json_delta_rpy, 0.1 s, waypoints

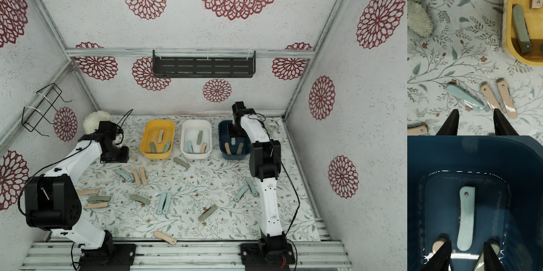R 551 -237 59, 32 0 -95, 1 -100 0, 39. L 367 309 118, 33 0 -94, 0 -100 0, 39. Camera -125 -53 879, 64 -1 -77, -1 -100 1

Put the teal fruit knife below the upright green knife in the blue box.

{"right": {"position": {"x": -87.0, "y": -37.0, "z": 52.7}, "rotation": {"roll": 0.3, "pitch": -1.2, "yaw": -0.6}, "grip": 0.42}, "left": {"position": {"x": -0.1, "y": -0.5, "z": 0.1}, "rotation": {"roll": 0.1, "pitch": 0.1, "yaw": 0.1}, "grip": 0.42}}
